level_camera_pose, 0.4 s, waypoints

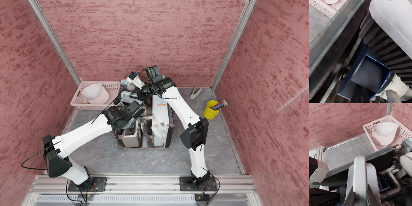R -129 573 506, -84 52 12, 28 23 93, 15. L -146 657 423, -9 75 65, 84 -29 45, 0. Camera 885, 0 79 62, 100 0 0
R468643376416552512528523593015 L463664356491575565584471545000

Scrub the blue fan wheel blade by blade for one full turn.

R468644377417554512529525592000 L463666357489576564584473546000
